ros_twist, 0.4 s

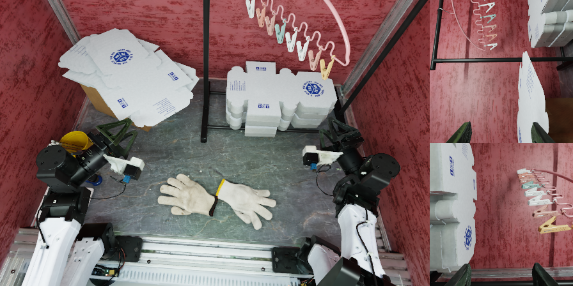R 324 -323 272, 93 37 0, -1 0 100, 54. L 257 214 308, 80 -60 2, 4 1 -100, 55. Camera -88 -23 853, 50 2 -86, 6 -100 1

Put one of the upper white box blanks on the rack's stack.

right_twist: {linear: {x: 0.000, y: 0.000, z: 0.000}, angular: {x: 0.00, y: 0.00, z: 0.00}}
right_gripper: {position: 0.054}
left_twist: {linear: {x: 0.045, y: -0.029, z: -0.076}, angular: {x: -0.01, y: -0.03, z: 0.03}}
left_gripper: {position: 0.054}
